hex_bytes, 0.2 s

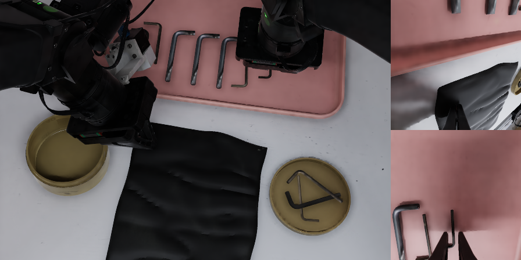R 121 677 437, 4 97 25, 99 -1 -12, 10. L -42 683 318, 51 86 -10, 84 -52 -15, 0. Camera 701, 2 90 44, 100 -3 0

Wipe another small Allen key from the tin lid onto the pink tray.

81D80572F7F87F77FDE58800800800800800800FFF
